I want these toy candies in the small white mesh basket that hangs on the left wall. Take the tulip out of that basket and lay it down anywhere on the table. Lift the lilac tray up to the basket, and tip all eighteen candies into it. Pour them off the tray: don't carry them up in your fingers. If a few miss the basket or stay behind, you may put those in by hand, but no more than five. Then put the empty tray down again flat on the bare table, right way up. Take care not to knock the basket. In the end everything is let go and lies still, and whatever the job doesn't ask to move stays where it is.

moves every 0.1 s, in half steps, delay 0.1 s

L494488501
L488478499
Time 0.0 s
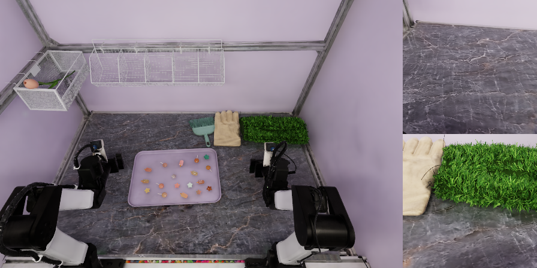C551 R563695379499538592600497502091 L401689380484531594599501516092

L473444499
L458410499
L446376503504498500493
L443370500500500500493
L443380495494500501493
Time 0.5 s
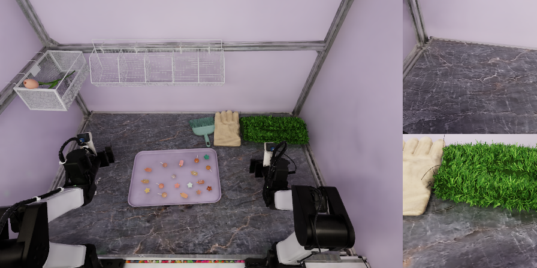C551 R563695379499538592600497502091 L393673380481527594598500520087

L445394490488502499500
L447400489486504498494
L449398488486504498500
L450392488486506498494
L452388487488506499500
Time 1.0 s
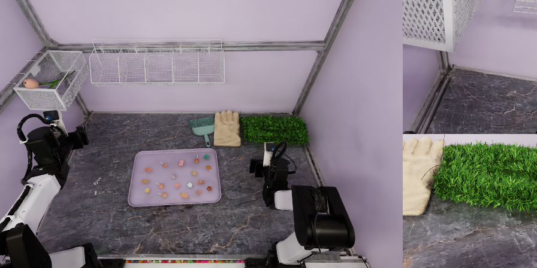C551 R563695379499538592600497502091 L379647381478527594597500523078

L450388488488506499494
L450398492486506498500
L449406495485506496494
L449406495484506494500
L455414492484506494495
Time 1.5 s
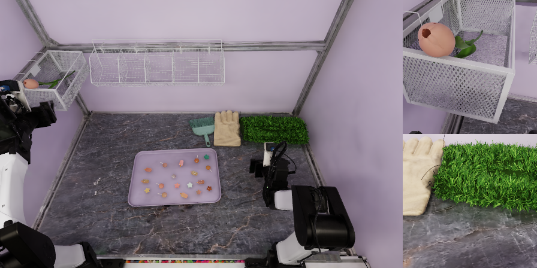C551 R563695379499538592600497502091 L366619380477526594597501524070

L461420491487506495500
L475452489487506495500
L487476491486506493500
L497502493488506492500
L502512495489504494500
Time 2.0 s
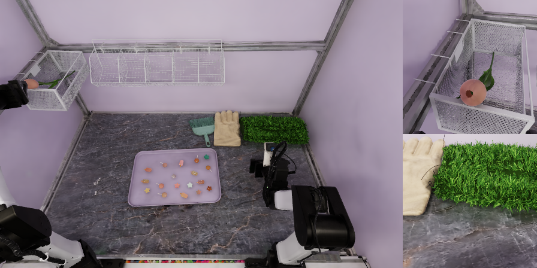C551 R563695379499538592600497502091 L357602380478529593597500523066

L502514495492504497500
L502506495
L500498496
L498494496
L498494496
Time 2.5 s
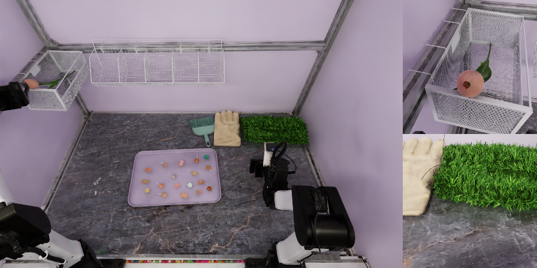C551 R563695379499538592600497502091 L358604380480533592598499522066

L499496498
hold
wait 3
L498504510500498500500
L496508520498496501500
L489518544494494501500
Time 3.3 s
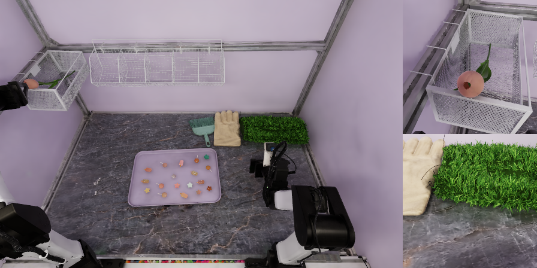C551 R563695379499538592600497502091 L358604380480533592598500521066

L483526565490490502500
L486536581486488502500
L487544583483488501500
L488534556486488502500
L487530548487488501500
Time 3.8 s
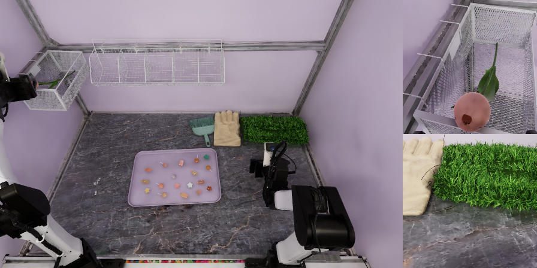C551 R563695379499538592600497502091 L355608392478538590597502523066

L485528544490488502500
L487522548495492502500
L489530549496494500500
L492528536495494498500
L497518528
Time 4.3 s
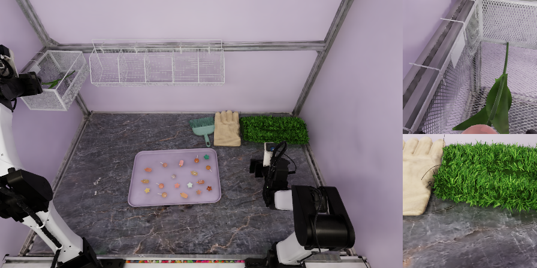C551 R563695379499538592600497502091 L351614402474542587596504527066

L503506516
L506502508
L507500506
L507502506
L507502506500498500460
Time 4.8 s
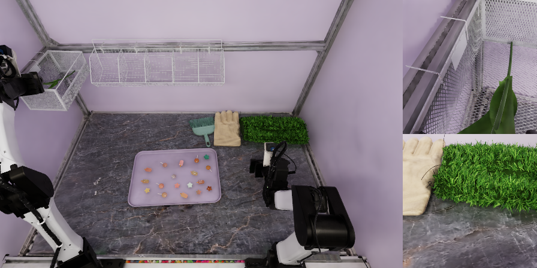C551 R563695379499538592600497502091 L350615404473543586596505528066

L507502506500498500460
L507502506500498500477
L504504505500498500487
L504504505500500500487
L502504504500500500487
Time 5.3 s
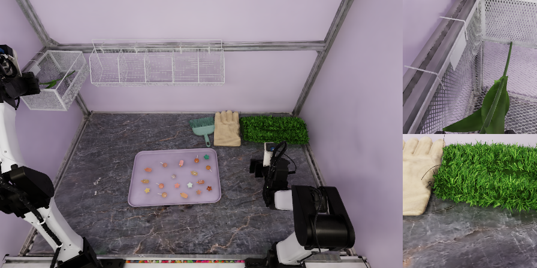C551 R563695379499538592600497502091 L351615404472543586596505528038

L503494501506500499490
L505486496512500501490
L509462485524500504490
L513436474536500506490
L516410462545498508490
L517386450554498508490
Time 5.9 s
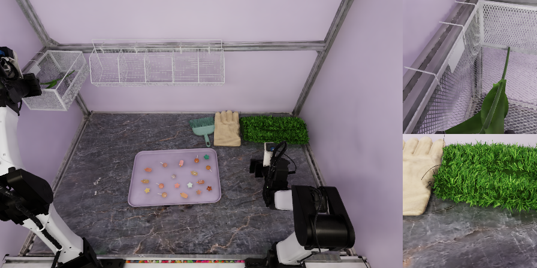C551 R563695379499538592600497502091 L352614403471537589596504529038

L517370446558498511490
L516362449561500514490
L512380459552500513490
L508406465543500511490
L502436475528500509490
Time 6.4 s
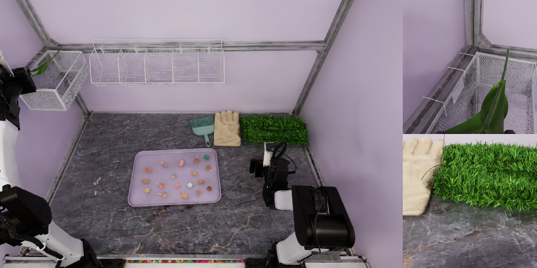C551 R563695379499538592600497502091 L356599397469510594595500531038

L500458480519500507490
L499468483513500505490
L500472480511502504490
L500476480508500503490
L500478480506500504490
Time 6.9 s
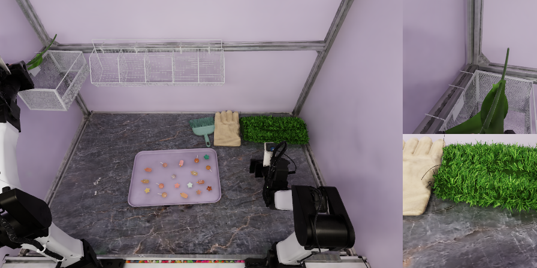C551 R563695379499538592600497502091 L356595396469503595595499531038

L501480482506500504490
L500482487505502502490
L501490493
hold
L500506504
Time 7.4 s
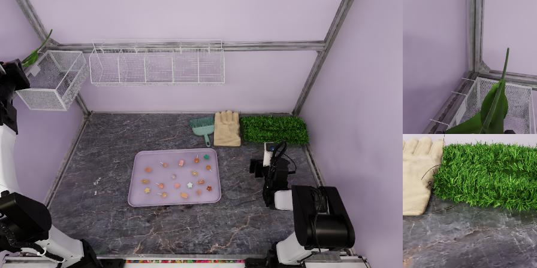C551 R563695379499538592600497502091 L356591394469499595595500531038

L499506503
L499506503
L499506503
L499506503
L499506503
L499506503
L499506503
L499506503
L499504503
L499506503
L499504503
L499506503
L499504503
L499504503
L509504496498502501490
L519504489498506501490
L545504473500512500490
L570496455501520502490
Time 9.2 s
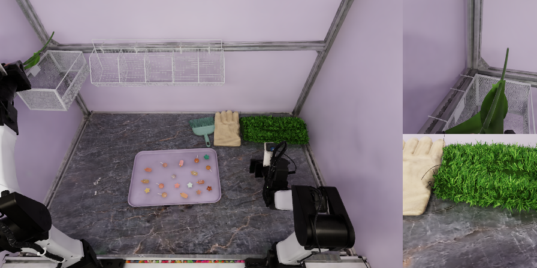C551 R563695379499538592600497502091 L356593394470500595595499530038

L571478452506518504490
L582462447509522505490
L587468449509524505490
L593484449505528502490
L571490463503522503490
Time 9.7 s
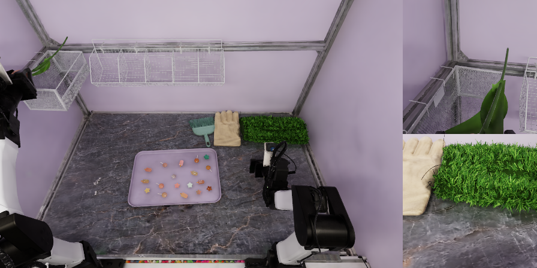C551 R563695379499538592600497502091 L368594385480501598598499520038

L570496461503522501490
L573504458501522502490
L580514453500524500490
L582518447501524502490
L578526445503522503490
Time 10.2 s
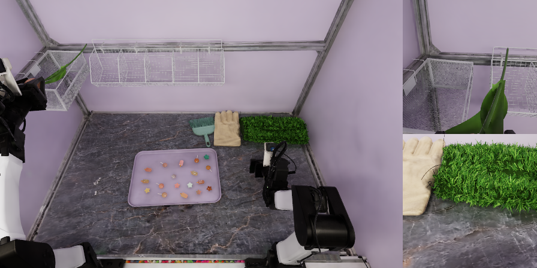C551 R563695379499538592600497502091 L379596379490501600600499510038

L573536447503520501490
L566542452503518503490
L561540455503516503490
L558540454506514504490
L544518467506510504490
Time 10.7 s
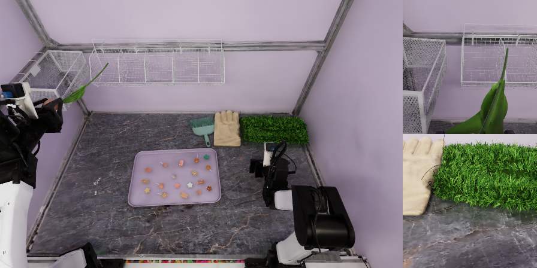C551 R563695379499538592600497502091 L391607369501504600600498499038

L538524472507508506490
L535534475507508506490
L534556473504506505490
L526562479504504505490
L518558487507502506490
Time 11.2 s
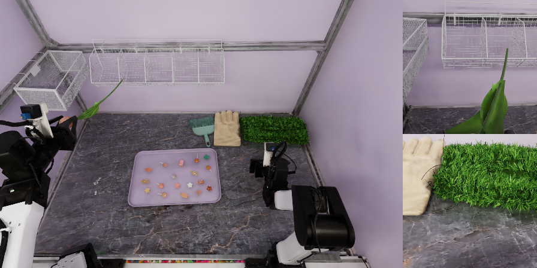C551 R563695379499538592600497502091 L400620362508507599600497493038

L510558493507498506490
L506560499507496506490
L503558501508496507490
L501556502510494507490
L501526502510496508490
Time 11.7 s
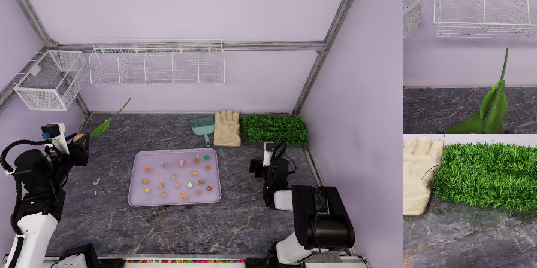C551 R563695379499538592600497502091 L401639361507512599600495493038

L502524504512496508490
L499526507513494509490
L499552507510494508490
L495564518506492508490
L491558528508490507490
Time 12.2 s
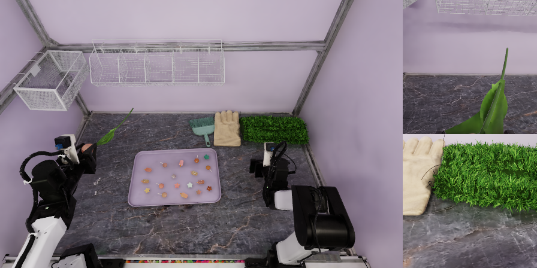C551 R563695379499538592600497502091 L402654362505514599600496496038

L489544534510490508490
L484532542513488509490
L479524551515486509490
L478520558517484508490
L477520561517484508490
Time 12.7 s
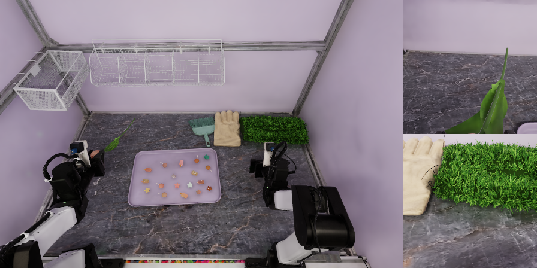C551 R563695379499538592600497502091 L399672370498521598600496502038

L477516561517484508490
L476510564519482507490
L482482552521486508490
L481478555523486507490
L478486558520486506490
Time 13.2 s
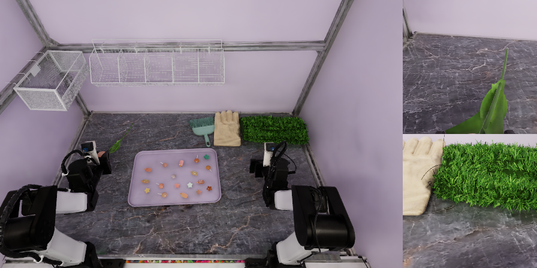C551 R563695379499538592600497502091 L396686379490524597599499511038

L479508565516486506490
L482528561511488504490
L485530553512488503490
L489512543512490503490
L493510532512492503490
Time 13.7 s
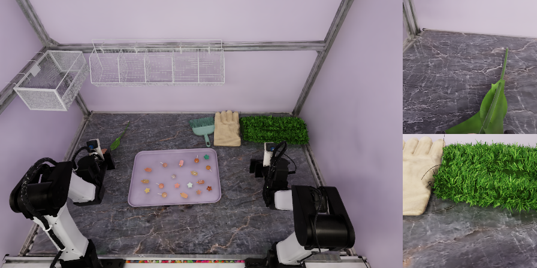C551 R563695379499538592600497502091 L392695388483524596598500518038

L495512522510494502490
L496522520507496501490
L498516514505498502490
L501518511
L500522509
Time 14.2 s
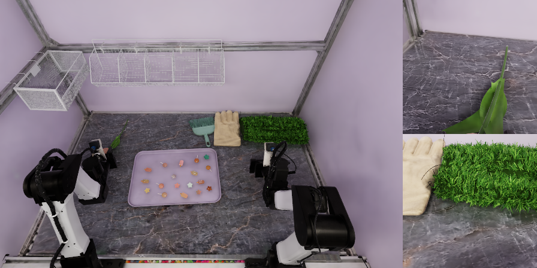C551 R563695379499538592600497502091 L391699392480520596598500520038

L500526509
L502528508
L501528506496498502490
L502526504494498501490
L501530502494498501490
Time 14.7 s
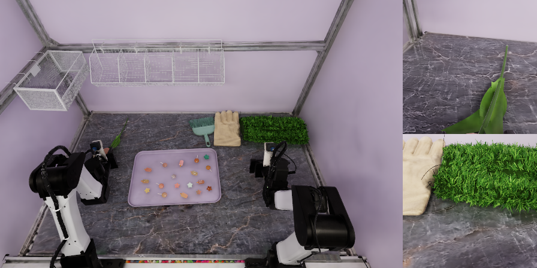C551 R563695379499538592600497502091 L391701394480517596598499521038

L501536502492498502490
L503536501492498502490
L503534501489498501490
L504534498489500501490
L504534498487500501534
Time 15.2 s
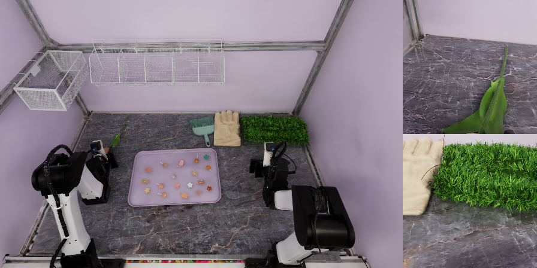C551 R563695379499538592600497502091 L390701394479515597598499522038

L504534498487500501534
L504532498489500501523
L504514500
L503498503
L502490504
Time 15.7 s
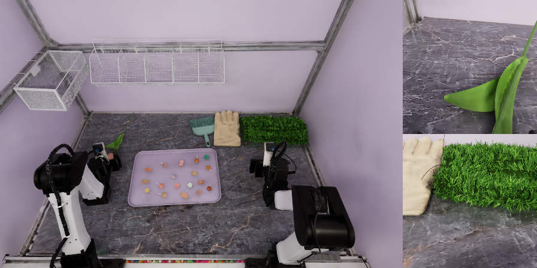C551 R563695379499538592600497502091 L391707394479522595598500522070

L500488504
L499490503
L499492503
L498492501
L500492500
L500492500
L500494500
L500496500
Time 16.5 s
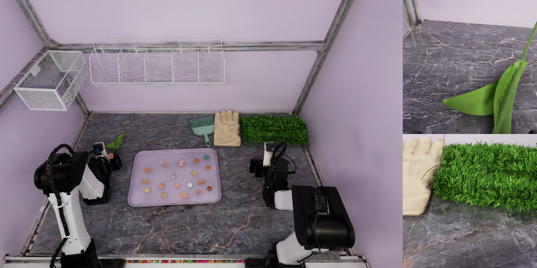C551 R563695379499538592600497502091 L391706394479521596598500522070

hold
hold
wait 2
R497496499497500503500 L499490498
R496492495494500507500 L501480497
R491478491489502514494 L503454492
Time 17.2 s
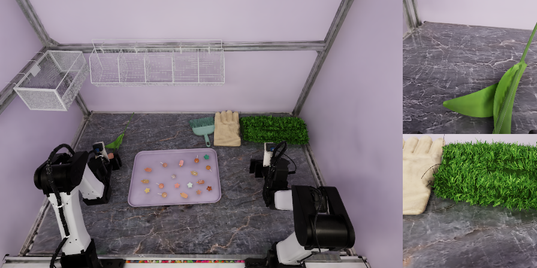C551 R563695379499539592600497502091 L391706394479520596598500522070

R486462489485502520494 L505430487496502502500
R479446488478504530490 L521416473493506508500
R470448483470504536493 L535422462484510514500
R466466474465502538490 L551452448473516519500
R466484465460502538493 L559480442464518523500
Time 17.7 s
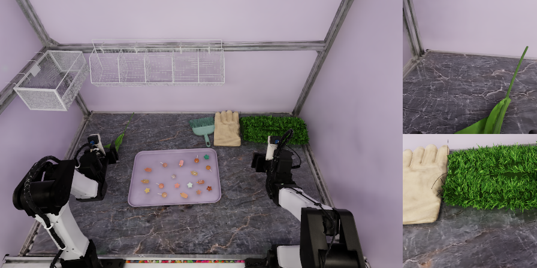C551 R561684377496545589599510499078 L394686391481515597598504519070

R470502463462502533500 L551506444462516524500
R466504459462502533493 L552516441461516525500
R460498457467502533493 L551516439460516527500
R460490461472502530500 L546514442463516526500
R453492455473502532493 L549508438464516527500
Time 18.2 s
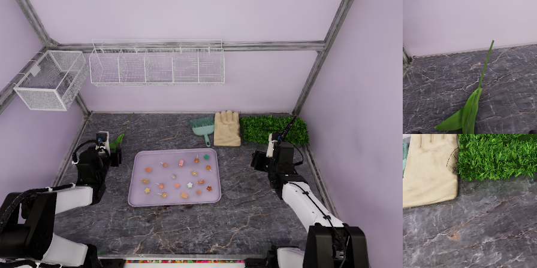C551 R556683371488560579596528493066 L406677383490524597598520505070

R447496447470502536494 L550512436462516528500
R455498455477502530500 L539520447467512524500
R451498450473504532493 L538514448470512525500
R445498448472506535493 L537512446470512527500
R435496440468506541490 L547504439471514529500
